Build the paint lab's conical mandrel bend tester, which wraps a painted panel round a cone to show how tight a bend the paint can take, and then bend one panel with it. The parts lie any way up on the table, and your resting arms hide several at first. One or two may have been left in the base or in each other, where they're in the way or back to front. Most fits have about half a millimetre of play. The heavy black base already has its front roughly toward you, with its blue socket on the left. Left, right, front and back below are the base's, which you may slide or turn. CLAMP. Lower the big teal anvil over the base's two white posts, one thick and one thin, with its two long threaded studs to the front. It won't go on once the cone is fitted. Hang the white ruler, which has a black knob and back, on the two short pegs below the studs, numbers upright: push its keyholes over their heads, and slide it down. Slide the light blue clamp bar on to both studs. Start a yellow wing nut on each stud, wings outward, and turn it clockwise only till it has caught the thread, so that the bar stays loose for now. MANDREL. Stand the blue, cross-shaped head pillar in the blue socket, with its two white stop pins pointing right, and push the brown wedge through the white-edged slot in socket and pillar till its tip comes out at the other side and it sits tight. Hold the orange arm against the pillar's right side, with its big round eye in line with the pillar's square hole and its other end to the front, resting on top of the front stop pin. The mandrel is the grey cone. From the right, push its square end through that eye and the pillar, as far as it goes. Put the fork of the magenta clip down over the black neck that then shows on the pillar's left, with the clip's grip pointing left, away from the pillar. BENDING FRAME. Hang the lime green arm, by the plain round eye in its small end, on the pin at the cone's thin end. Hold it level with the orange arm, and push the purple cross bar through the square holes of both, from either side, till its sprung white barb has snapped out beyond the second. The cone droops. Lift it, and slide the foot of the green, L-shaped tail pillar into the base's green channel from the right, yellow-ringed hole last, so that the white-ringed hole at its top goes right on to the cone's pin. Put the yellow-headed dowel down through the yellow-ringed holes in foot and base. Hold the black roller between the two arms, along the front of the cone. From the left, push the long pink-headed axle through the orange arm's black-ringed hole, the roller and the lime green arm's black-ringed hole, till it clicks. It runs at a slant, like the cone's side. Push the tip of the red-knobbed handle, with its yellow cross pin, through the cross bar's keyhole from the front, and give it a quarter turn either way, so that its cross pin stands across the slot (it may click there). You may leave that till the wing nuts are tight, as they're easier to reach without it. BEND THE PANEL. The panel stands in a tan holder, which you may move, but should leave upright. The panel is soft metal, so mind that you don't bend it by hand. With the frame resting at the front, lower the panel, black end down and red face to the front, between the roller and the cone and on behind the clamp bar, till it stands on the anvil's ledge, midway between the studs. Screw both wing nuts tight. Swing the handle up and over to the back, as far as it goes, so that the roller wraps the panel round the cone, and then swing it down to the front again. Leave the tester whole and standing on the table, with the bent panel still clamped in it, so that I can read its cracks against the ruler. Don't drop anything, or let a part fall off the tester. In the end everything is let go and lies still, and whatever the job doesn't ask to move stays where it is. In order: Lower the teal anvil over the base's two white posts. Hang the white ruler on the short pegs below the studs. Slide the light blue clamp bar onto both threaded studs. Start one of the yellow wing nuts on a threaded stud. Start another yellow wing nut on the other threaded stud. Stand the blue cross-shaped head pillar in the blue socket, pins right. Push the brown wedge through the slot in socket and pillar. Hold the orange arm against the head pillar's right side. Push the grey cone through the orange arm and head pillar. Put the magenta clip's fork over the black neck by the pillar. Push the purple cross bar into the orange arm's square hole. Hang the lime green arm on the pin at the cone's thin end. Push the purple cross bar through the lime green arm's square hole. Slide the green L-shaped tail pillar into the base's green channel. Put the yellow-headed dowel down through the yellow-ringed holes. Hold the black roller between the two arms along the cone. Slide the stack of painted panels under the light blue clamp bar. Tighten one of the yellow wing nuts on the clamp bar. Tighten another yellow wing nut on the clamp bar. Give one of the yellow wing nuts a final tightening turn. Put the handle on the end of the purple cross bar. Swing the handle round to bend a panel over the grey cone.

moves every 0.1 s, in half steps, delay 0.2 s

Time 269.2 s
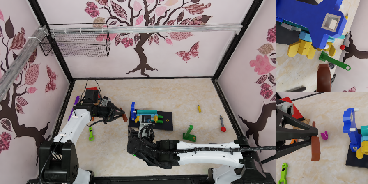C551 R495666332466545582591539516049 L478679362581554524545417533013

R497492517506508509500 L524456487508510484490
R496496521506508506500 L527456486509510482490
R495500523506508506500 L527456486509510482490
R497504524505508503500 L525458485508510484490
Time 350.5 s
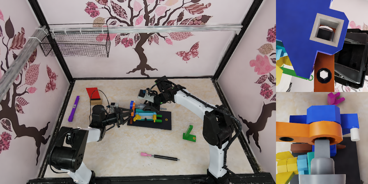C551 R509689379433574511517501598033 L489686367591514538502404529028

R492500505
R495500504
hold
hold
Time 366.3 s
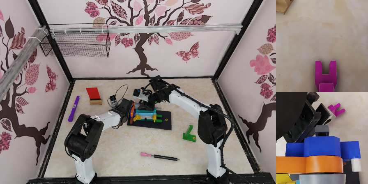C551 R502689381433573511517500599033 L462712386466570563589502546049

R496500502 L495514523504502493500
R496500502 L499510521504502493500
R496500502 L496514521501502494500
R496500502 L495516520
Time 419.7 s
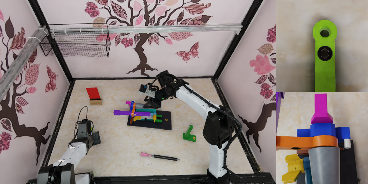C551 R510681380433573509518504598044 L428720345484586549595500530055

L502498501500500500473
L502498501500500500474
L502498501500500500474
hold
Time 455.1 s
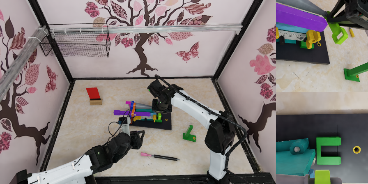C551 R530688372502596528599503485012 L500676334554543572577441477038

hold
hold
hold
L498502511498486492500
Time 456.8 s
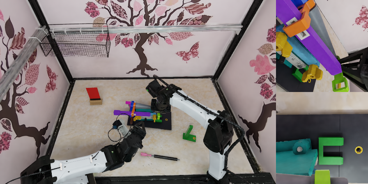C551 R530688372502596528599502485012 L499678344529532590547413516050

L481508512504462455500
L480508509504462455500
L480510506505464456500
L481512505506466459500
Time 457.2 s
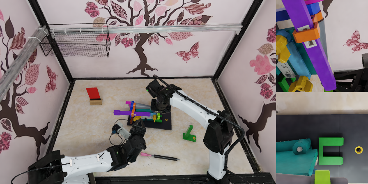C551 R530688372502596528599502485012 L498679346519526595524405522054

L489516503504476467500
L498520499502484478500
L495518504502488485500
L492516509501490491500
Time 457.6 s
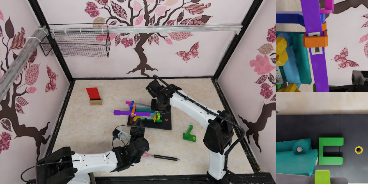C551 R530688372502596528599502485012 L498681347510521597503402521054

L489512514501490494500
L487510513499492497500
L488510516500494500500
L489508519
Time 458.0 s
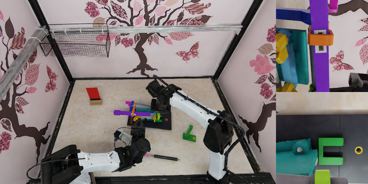C551 R530688372502596528599502485012 L499682347508520598497402520054

L493510519
L496512514
L500510507497502505500
L500508504497504505500
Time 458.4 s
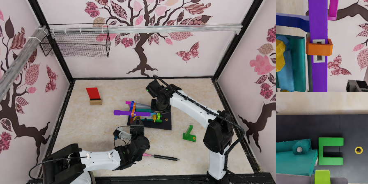C551 R530688372502596528599502485012 L497682350506519598495402519054

L501508503497502505500
L498508503
L498508503
L499508502
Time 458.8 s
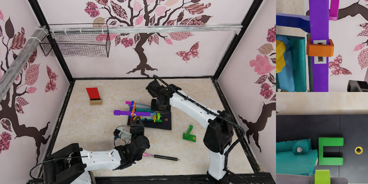C551 R530688372502596528599502485012 L497682350506519598495402519054

L499508502
L500508500
L500506500
L500504500
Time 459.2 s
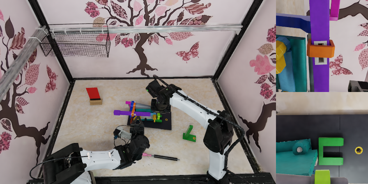C551 R530688372502596528599502485012 L497682350506519598496402520054

hold
hold
hold
hold
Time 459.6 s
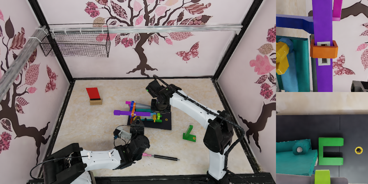C551 R530688372503596528599502485012 L497683350506520598497402520054

hold
L508498517498512492500
L516498531495524485500
L509500543497518486500
L509500538501510491500
L509502531503504495500
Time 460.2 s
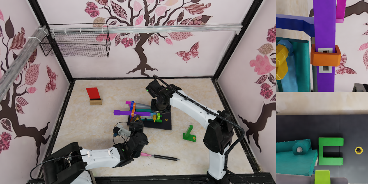C551 R530688372503596528599502485012 L497684354510522597496403523054

L510496522505502496500
L508484521507500493500
L508476521506500490500
L508478521506500490500
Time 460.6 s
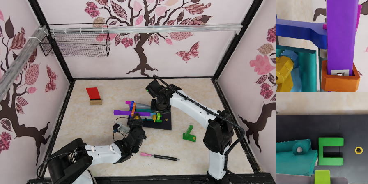C551 R530688372503596528599502485012 L496687359510525596498403525054

L508482521505500491500
L508486521505500491500
L508486521505500491500
L507484519507500493500
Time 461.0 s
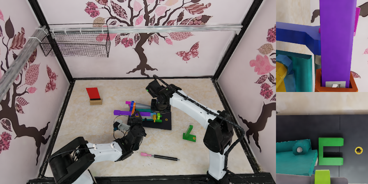C551 R530688372503596528599502485012 L496687362510524597496403525054

L507482511507502493500
L509478505507502493500
L510478504505502491500
L508478502505500491500
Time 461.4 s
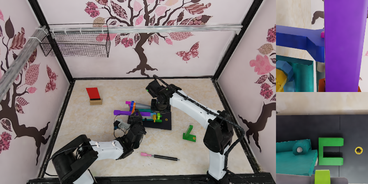C551 R530688372503596528599502485012 L496688364509524597497403525054

L508480502505500491500
L505482503504500493500
L503486502504500493500
L503490499
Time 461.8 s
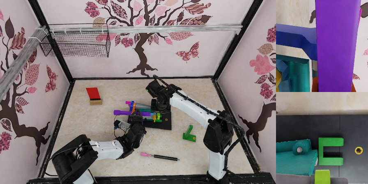C551 R530688372503596528599502485012 L496687364510523597495403524054

L503494499
hold
hold
L500500500500500500460
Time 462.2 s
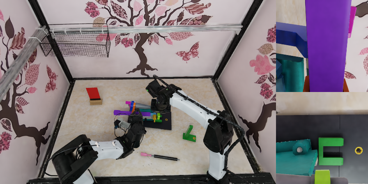C551 R530688372503596528599502485012 L497686365510521597493403522054

L500500500500500500460
L500500500500500500464
L500500500500500500482
L500500500500500500483
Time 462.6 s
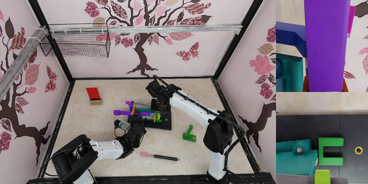C551 R530688372503596528599502485012 L497685365510521597493403522018

L500500500500500500483
L500500500
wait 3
R502500501 L508504495499500509490
R504500500 L515508491498500515490
R506500501 L521508492498500518490
R504500500 L523508493497500520490
R504500500 L518508494500500516490
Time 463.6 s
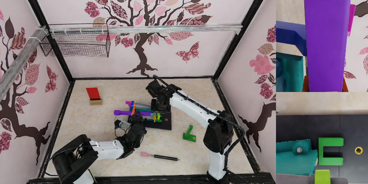C551 R530688372502596528599502485012 L498685365509522597494403522018

R504500500 L523508493499504513490
R504500500 L529508492497506512490
R504500500 L531508491497506512490
R504500500 L526508495497506512490
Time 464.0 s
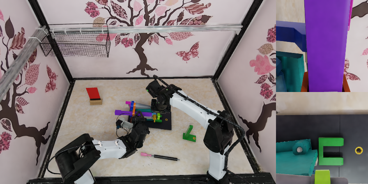C551 R530689372502596528599502485012 L499686364507522597499402522018

R503500502 L522510499499504513490
R503500502 L513510501499502513490
R503500502 L512508500498502511490
R504500500 L505506499499500509490
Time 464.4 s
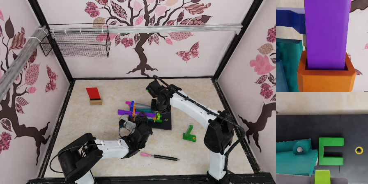C551 R530689372502596528599502485012 L503686364509522597501403522018

R504500500 L503506499499500509490
L503506499499500509490
L500508500499500509490
L500506500499500506490
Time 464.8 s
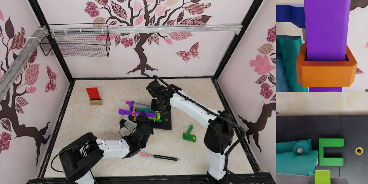C551 R530688372502596528599502485012 L504686364509523597502403522018

L500506500
hold
hold
hold
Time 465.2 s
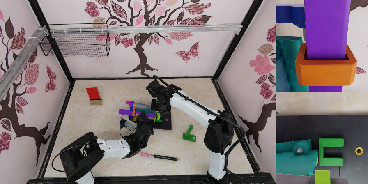C551 R530688372502596528599502485012 L504686364508523597505403523018

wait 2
L505502499499498502490
L512502500498496503490
L517504499498496503490
L513502498
L505502499
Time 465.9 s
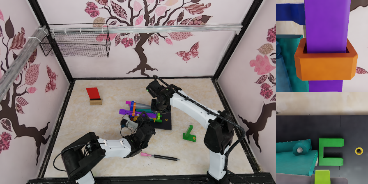C551 R530688372502596528599502486012 L505686364507524597507403523018

hold
hold
hold
L503500499500498500490
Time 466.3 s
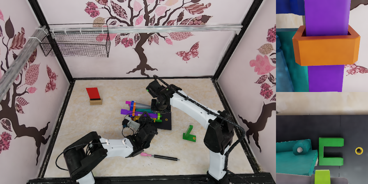C551 R530689372502596528599502486012 L507687364506524597509403524018

L508502498
L508502498
L508500498499498497490
L508500498
L513498498
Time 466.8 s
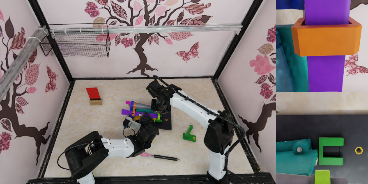C551 R530689372502596528599502486012 L508687364506524597509403524018

L510498499
L508498498
R496498500 L505498499
R496498500 L504498498
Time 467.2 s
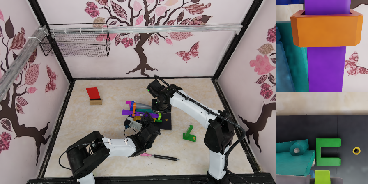C551 R531689372503596528599501485012 L509687364505525597508403524018

R496498500 L504498498
R496498500 L504498498
R496498500 L504498498
R496498500
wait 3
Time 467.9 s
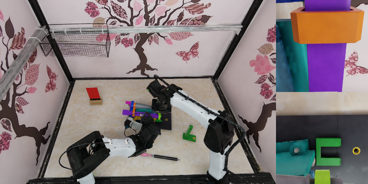C551 R531689372503596528599501485012 L510687364505525597507403524018

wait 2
R495502504499500502490 L503500499
R494504506 L507502500
R492502505 L513502498
R491502506496500502490 L517504499
R491502506 L520506498
R491504504 L523506497498506503490
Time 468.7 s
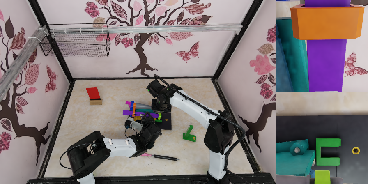C551 R531688372503596528599501485012 L510686363504524597506403523018

R492506502 L526508495498508503490
R493506500 L531508495496508502490
R493506500497500505490 L534506495496510502490
R491506499497500505490 L539506493496512502490
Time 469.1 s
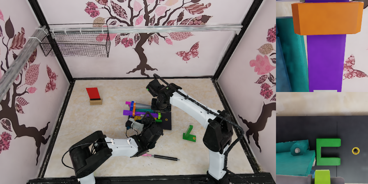C551 R531688373504596528599501485012 L510686363501523597505403523018

R491506499497500505490 L539506493496514502490
R491506499497500505490 L539506493496516502490
R491506499497500505490 L539506493496518502490
R491506499497500505490 L539506493495518501490
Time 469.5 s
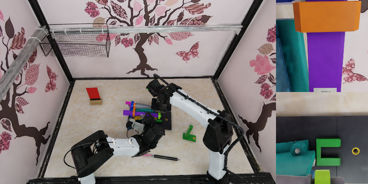C551 R531688373504596528599501485012 L510686363498522597505403522018

R491506499497500505490 L539506493495520501490
R493506500 L539506493495520501490
R493504500 L539506493496520500490
R496504500 L539506493496518500490
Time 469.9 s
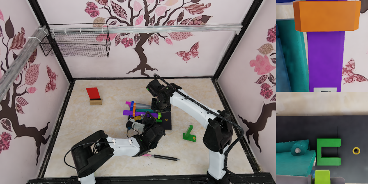C551 R530688373503596527599501485012 L510686363497522597505403523018

L536506494496518500490
L531504495496516500490
L523504497497514501490
L520504498497512501490
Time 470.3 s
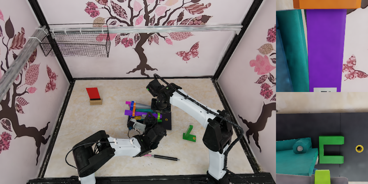C551 R530688372501597526599503484012 L513687363499523597507403523018

L520504498498512499490
L518504497498512499490
L518502497497512498490
L518504497497512498490
L518504497497512498490
L518502497497512498490
L518502497497512498490
L518502497497512498490
L518504497497512498490
R492500498500498500490 L511504497498504499490
R485500493497496501490 L501504498498498499490
R484500495 L507504497
R486498496 L511504497496500500490
R483498497 L514504497
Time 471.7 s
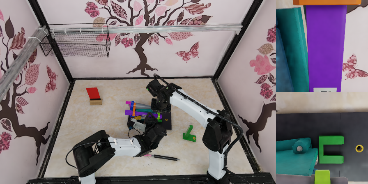C551 R530688372502597525599502484012 L513687363500523597507403523018

R482498498 L516504496
R482498498 L515504495
R480498497 L515504495
R480498497501496505490 L516504496
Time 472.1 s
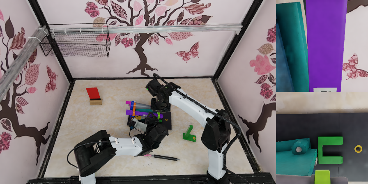C551 R530688373503597525599501484012 L514687363499524597507403524018

R482498496501496505490 L516502496
R482498496501496505490 L518502494
R481498493501496505490 L516500493
R481498493499496506490 L516502493
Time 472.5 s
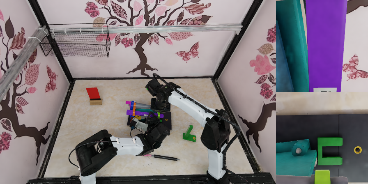C551 R530688373504597525599500484012 L515687364498524597508403524018

R483498494499496506490 L516502493
R481498493499496506490 L516502493
R481498493499496506490 L516500493
R481498493499496506490 L516500493
R481498493499496506490 L516502493
R481498493499496506490 L516500493
R481498493499496506490 L516500493
R481498493499496506490 L516500493
R481498493499496506490 L516502493
R481498493499496506490 L516500493
R487498494500498504490 L510500495
R492500498499498502490 L507500497498502499490
R498500499500500500490 L501500498500500500490
R500500500
R500500500500500500514 L501500498500500500514
R498500499500500500511 L501500498500500500511
R498500499500500500509 L501500498500500500509
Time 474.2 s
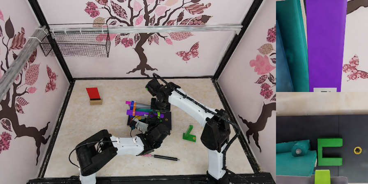C551 R530688373504597525599500484012 L515687364498524597508403525018

R511500502 L473500507503486502500
R511500502 L460502511503482502500
R511500502 L464502509503484502500
R511500502 L468502506503484502500
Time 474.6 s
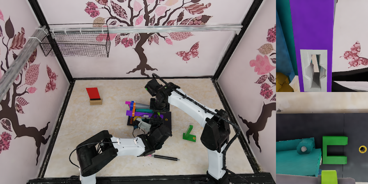C551 R528688373502597525599502485023 L521687362507526596509404526028

R511500502 L468502506503486502500
R511502502 L471504506503488502500
R511502502 L476506504501490503500
R511502502 L485504502501494503500
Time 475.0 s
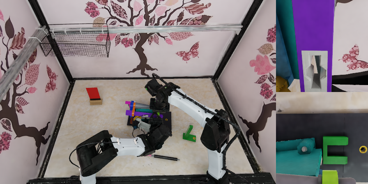C551 R528688373501597525599502485023 L519686362504525597508403525028

R510502499 L497502498
R510502499 L499504497
R509502501 L501504498
R509502501 L502504497
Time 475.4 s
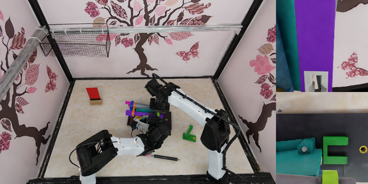C551 R528688373501597525599502485023 L517686363499524597507403524028

R509502501 L504502498
R507502500 L504502498
R507502500 L504502498
R505502499 L503502499
R505502499
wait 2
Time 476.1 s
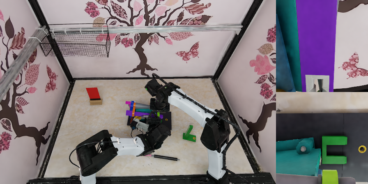C551 R528688373502597525599502485023 L516687363499525597508403525028

R506478487 L498496485501498498500
R510458476497500498500 L491490469501494498500
R510430476500496500500 L491486457
R504408482506494506500 L494478449502498497500
R521426480503484507534 L492470451503498495500
R543450472500474504534 L489472456504496498500
R562466468500460504518 L489478472504494498500
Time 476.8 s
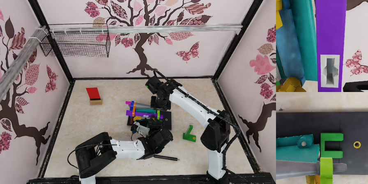C551 R529682372502597525599502486031 L517688357500526597510404526028

R573474469501454505500 L488482486504494498500
R574476470506448509500 L487482494505494496500
R569476472512446512500 L488480497505494496500
R541478478512456512500 L489480498505494496500
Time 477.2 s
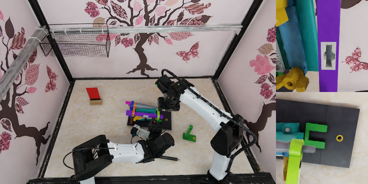C551 R540679368498597523600501501056 L517687353500526597510404526028

R537480474512456512500 L489478498503494495500
R537488466512454512500 L492482498503496495500
R538494460507458511500 L497486498
R546486455511454513500 L501494498
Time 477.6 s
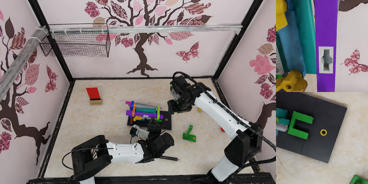C551 R551678364492597524598503520056 L516686353498525597509404525028

R543482453514448516500
R542474451516442517500
R535460458519438519500
R526456465519436519500
